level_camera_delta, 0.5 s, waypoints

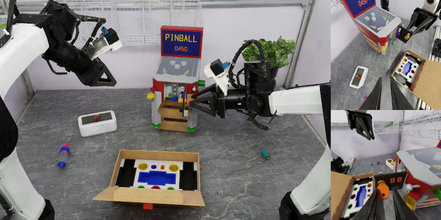R 84 455 678, -95 20 24, 26 6 96, 33. L -153 385 674, 61 71 36, 51 0 -86, 15. Camera 678, 0 58 81, 100 0 0

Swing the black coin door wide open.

R518494506505479493499 L500500500500500500501
